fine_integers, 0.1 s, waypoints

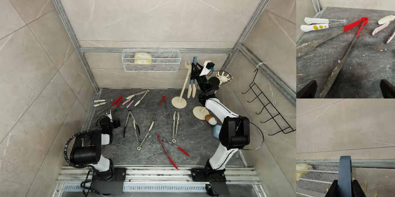R 549 -227 438, 87 29 40, 35 -93 -8, 23. L 361 356 60, 86 15 -49, 18 -98 0, 94. Camera -114 72 885, 64 0 -77, 1 -100 1
54873,-22732,43829,-15363,-1809,-23240,2324,36137,35597,6035,-26251,-2317,-15397,9440

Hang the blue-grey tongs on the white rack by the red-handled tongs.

55240,-22417,41910,-14689,-1756,-23734,0,36140,35601,6044,-26247,-2317,-15400,9440
